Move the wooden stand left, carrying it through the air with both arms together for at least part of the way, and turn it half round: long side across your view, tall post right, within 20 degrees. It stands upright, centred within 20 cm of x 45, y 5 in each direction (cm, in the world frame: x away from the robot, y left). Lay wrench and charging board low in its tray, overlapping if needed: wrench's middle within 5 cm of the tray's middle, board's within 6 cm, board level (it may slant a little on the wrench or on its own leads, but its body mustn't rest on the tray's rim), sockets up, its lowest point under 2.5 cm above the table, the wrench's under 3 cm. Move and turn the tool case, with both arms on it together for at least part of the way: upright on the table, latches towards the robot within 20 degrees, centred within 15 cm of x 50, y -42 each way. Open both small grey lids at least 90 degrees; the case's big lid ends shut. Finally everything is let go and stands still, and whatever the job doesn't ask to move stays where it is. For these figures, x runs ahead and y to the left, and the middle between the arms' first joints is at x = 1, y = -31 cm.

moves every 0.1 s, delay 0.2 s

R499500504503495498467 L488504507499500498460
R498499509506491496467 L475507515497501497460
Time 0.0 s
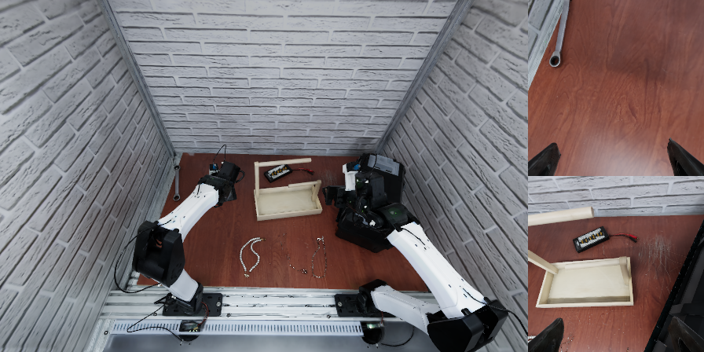C551 R571659366480561577598515514093 L456686376464581546591520536093

R496499511508488494483 L468509520497501496468
R495497514510485493500 L467512524496503496489
R493495516512483493500 L471510527497505495494
R493495517512483493500 L474507528498506495500
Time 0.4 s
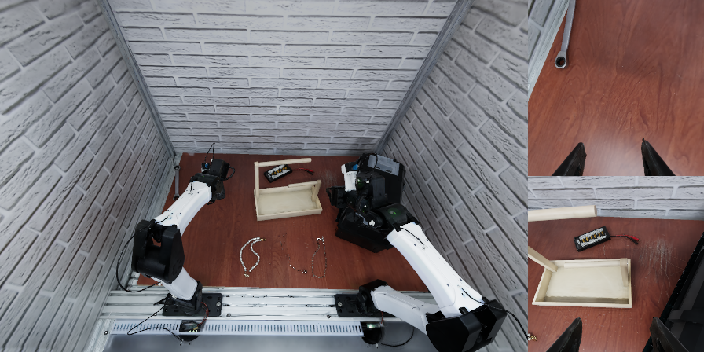C551 R571660367476559577597510523061 L446690379465584541591519537043

R491494517512483493500 L473503531499506494500
R490493517513482493500 L472502532500506494500
R491493516513483493500 L473503531500506494500
R492494515513482493500 L471504530499506494500
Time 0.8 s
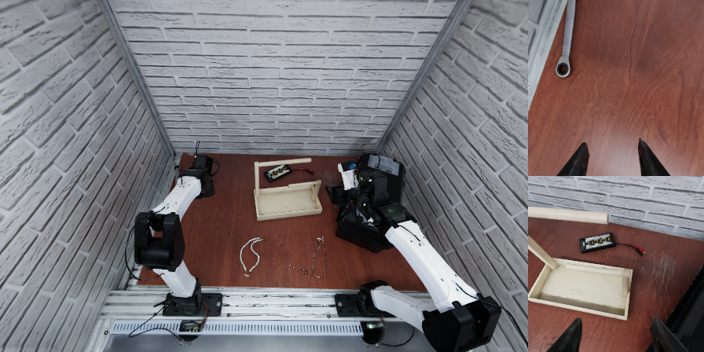C551 R570660371468554578593502537061 L435694385470588537592516535043

R491494515513482493500 L471505530499506494500
R491494514513482493500 L472504529499506495500
R491494514513482493500 L470506526497506495500
R491494514513482493500 L470507524496506494500
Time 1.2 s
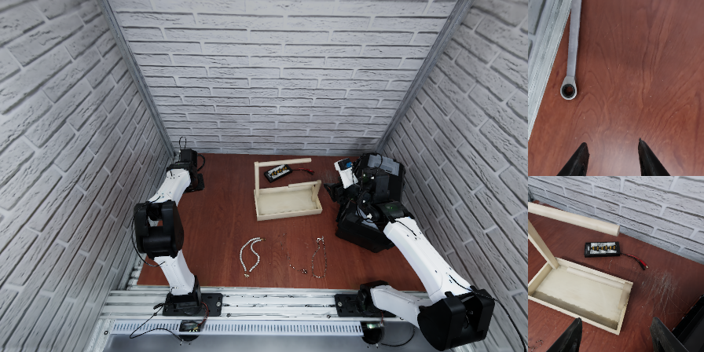C551 R569660375460549577586492550061 L424697394476590536594512533043

R492495514512482493500 L471507523496505494500
R491494514513482493500 L470509521495505494500
R491491514514481493500 L470510520495505494500
R491488513514482493500 L472510519495505494500
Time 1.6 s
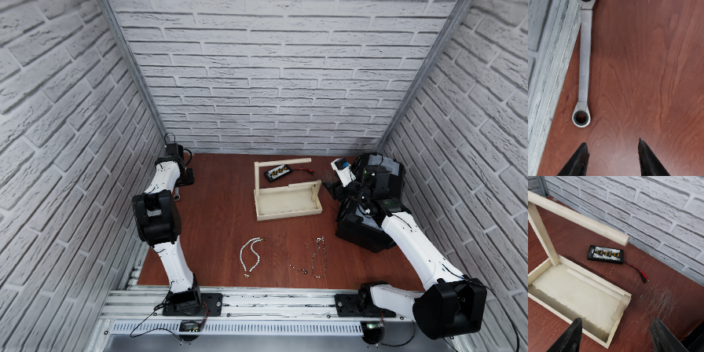C551 R568662379451547574577483561061 L412699402481592533595508531043

R491485514515482493500 L471512518495504494500
R491483514516482494500 L470513517494504493500
R492483514516482494500 L472512516494504493500
R492485515516480493500 L484510507494504494500
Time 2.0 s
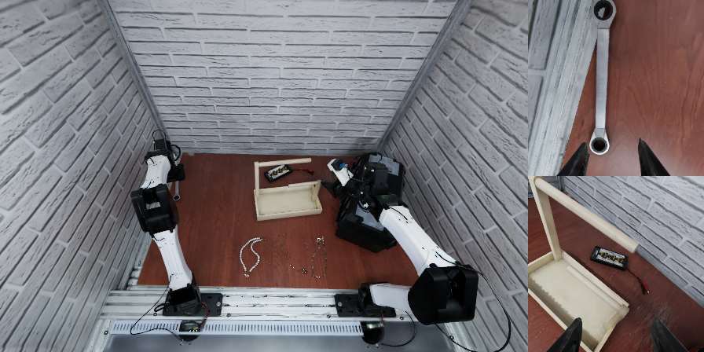C551 R567662383443544570566473570061 L401702410485594531595505530043

R491486517517478492500 L497508496494504495500
R491486518518476491500 L506505491495503496500
R490488517519475491500 L506501495498503497500
R490489515518474490500 L504500499
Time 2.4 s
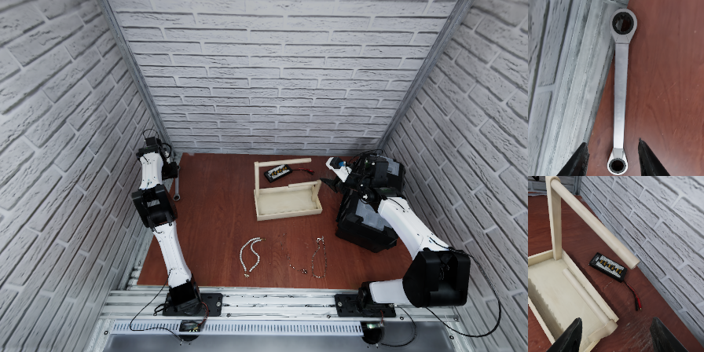C551 R566661388434540564550460577061 L395705412489596527596503528043

R490492513517474490500 L504499500
R491494512516474490500 L503499500
R491497511515474490500 L502499500
R492500509513476491500
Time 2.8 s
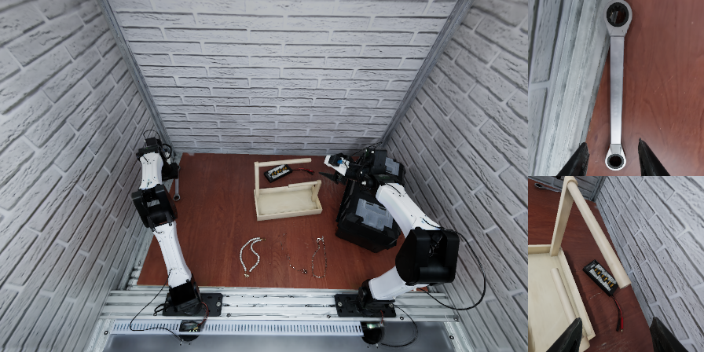C551 R565658395425537554528443577061 L396705411491596527596501527043

R492501506511478492500 L499498502
R493503502509481494500 L499499501
R495503498505486497500 L499498501
R496503497504488497500
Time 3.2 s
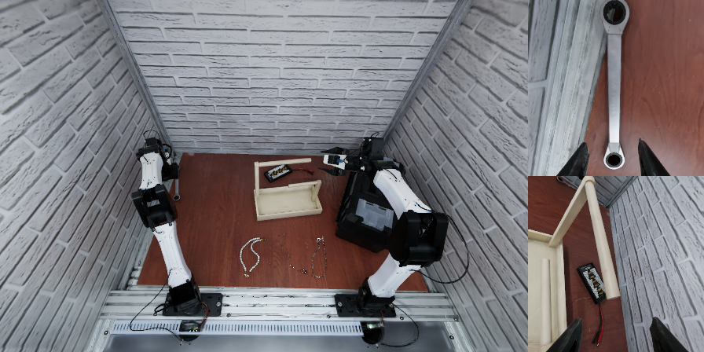C551 R563658401418538544507431572061 L396704411492596527596501526043

R497503499503488497500
R497501503504487497500
R497503503504487497500
R497505499501490498500
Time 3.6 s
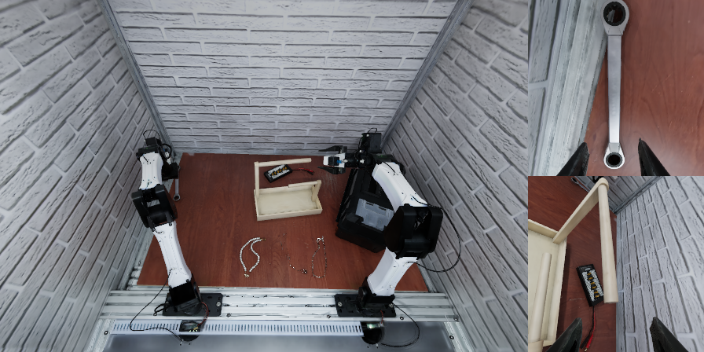C551 R562657403416539538496426567061 L396704411492596527596501526043

R498506495499493500500
R498504493498496501500
R499503494498497502500
R499502496498497502500
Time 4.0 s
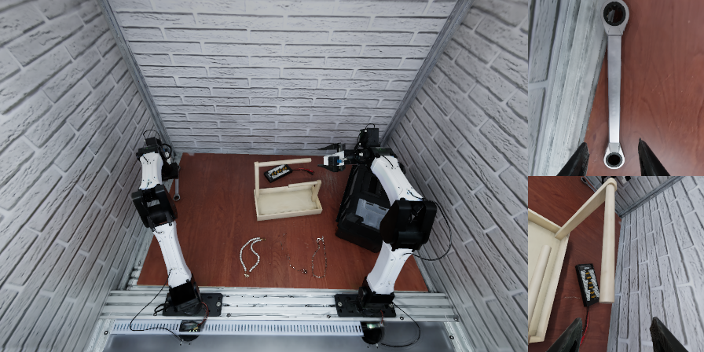C551 R562658403415541534489424564061 L396704411492596527596501526043

R499502496497498502500
R499502497497498502500
hold
hold
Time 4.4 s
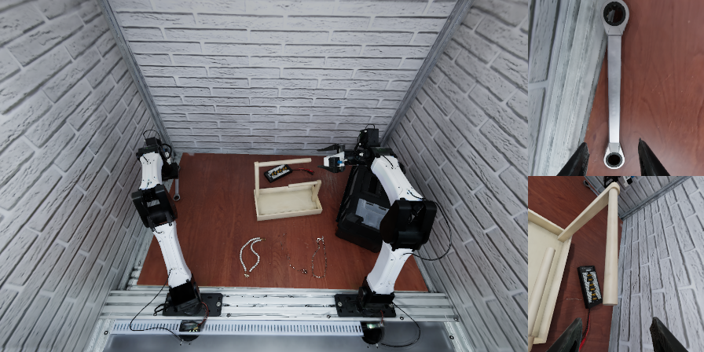C551 R562658402414540532489425565061 L396704411492596527596501526043

hold
hold
hold
hold
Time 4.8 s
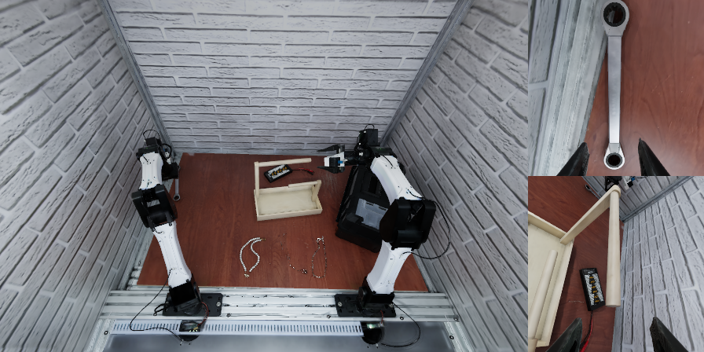C551 R562659402413540530489425566061 L396704411492596527596501526043

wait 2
L498514505
L496528510500501500500
L495533512
L496544511
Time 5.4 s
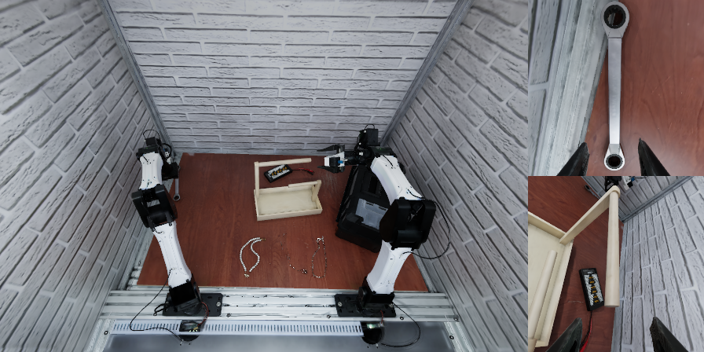C551 R562658402413540531489425566061 L396705413491595529596501526043

L498546511497502500500
L498538508
L498532505
L499526503
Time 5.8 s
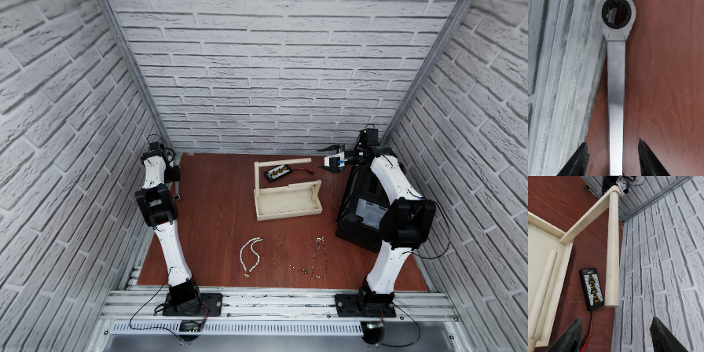C551 R562658402413540531489425566061 L395717415492596527597501526043

L500525501
L500526500
L500526500
L500525500
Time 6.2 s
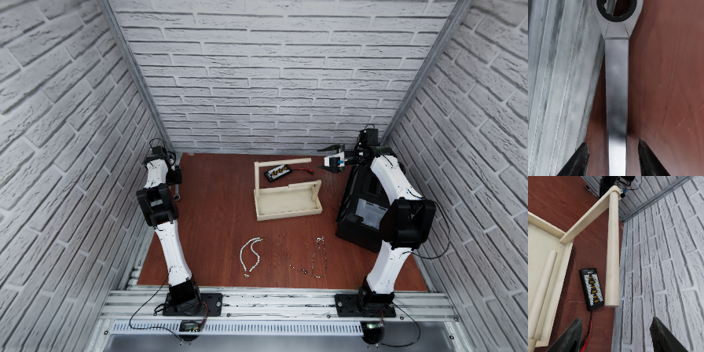C551 R562658402413540531489425566061 L394722416491596528597501525043

L501527499
L502529496497500499460
L503531493496500498460
L504533490494500498479
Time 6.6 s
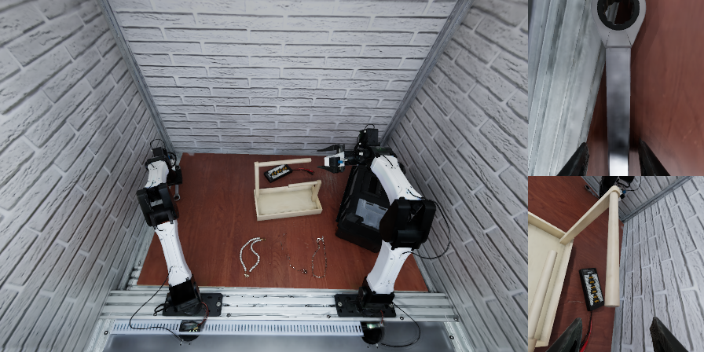C551 R562658402413540531489425566061 L394723419490594532597502525022

L505534489493500497484
L505529488493500497484
L505525489493500497484
L505506490493500497490
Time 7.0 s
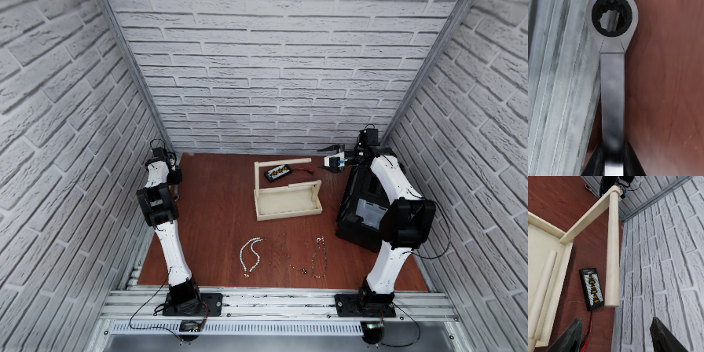C551 R562658402413540531489425566061 L393723419489594533597502525017

L505486492493500497490
L511467484493501497490
L517450477495501498490
L527453471497505499490
L534450471501509500490
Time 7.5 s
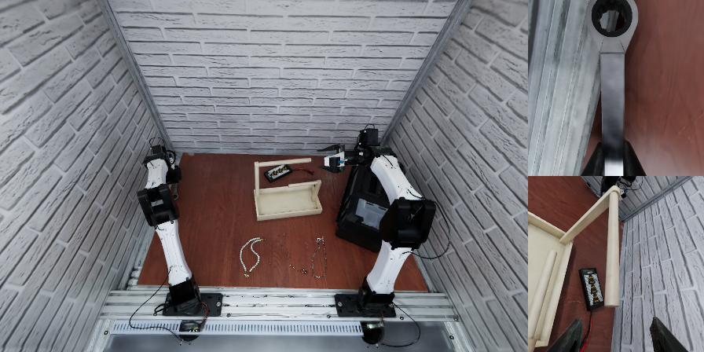C551 R562658402413540531489425565061 L394720416492596527597501525017

L535453476504512501490
L534461483507515502490
L535471486508517502490
L537478484507518501490
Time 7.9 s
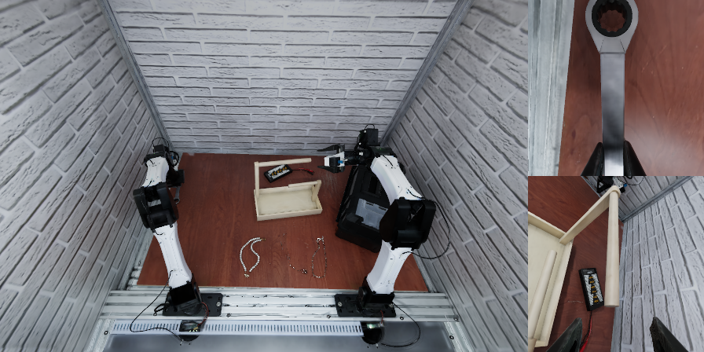C551 R562658402413540531489425565061 L405710405495597523599501516017

L527480492507514501490
L527478494509515501490
L529477492509515501490
L535478484508517501490
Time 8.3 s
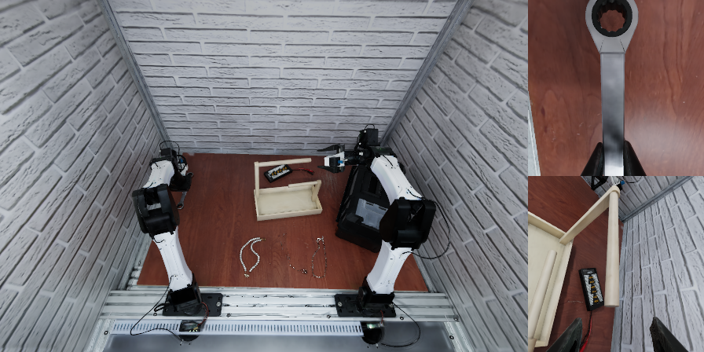C551 R562658402413540531489425565061 L415710398499597523600501501017

L529477491508514500490
L530477493509515500490
L530479491508516500490
L537482483507518500490
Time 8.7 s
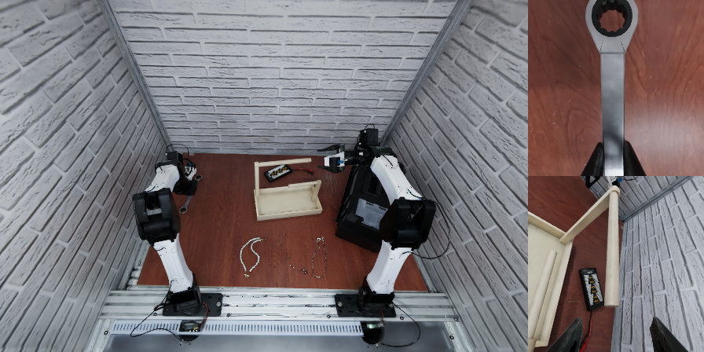C551 R562658402413540531489425565061 L425707393502597525599501487017

L529482488506514499490
L531481488507515499490
L532482487507515499490
L538485479506517499490
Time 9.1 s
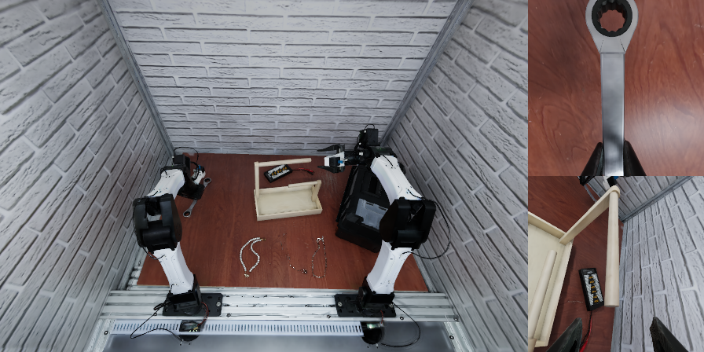C551 R562658402413540531489425565061 L434706387506596526596501473017

L530485486505514499490
L532484488506515498490
L533485487506515498490
L539486480505517498490
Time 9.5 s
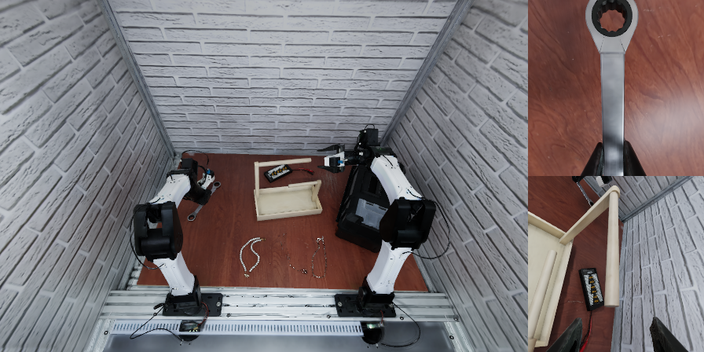C551 R562658402413540531489425565061 L443704381509596526591502459017

L531486486504514498490
L533485488505514498490
L534488485504514498490
L540489479503517498490
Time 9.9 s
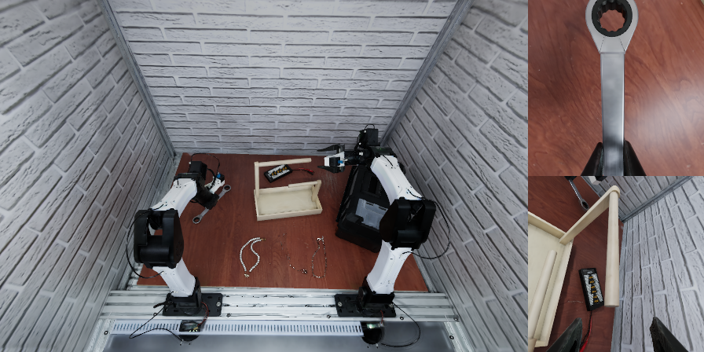C551 R562658402413540531489425565061 L453703376513596526584503446017

L532488485503513498490
L533488487503513498490
L534489485503514498490
L540490481502516498490
